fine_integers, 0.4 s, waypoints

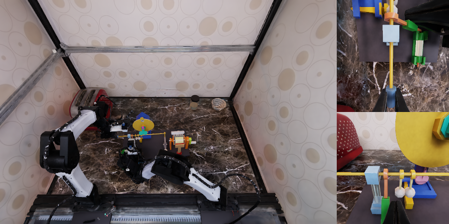R 304 140 66, 99 7 -14, 7 -100 0, 0. L 330 252 108, 2 -26 -97, -100 -7 -1, 12. Camera -127 -56 885, 64 -1 -77, -1 -100 0
30439,13996,6569,-23320,-770,-20312,0,32986,25185,10754,21622,-20152,2877,1240

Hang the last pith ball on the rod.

30429,13983,6533,-23321,-768,-20314,0,33112,23666,10756,21668,-20091,2854,0
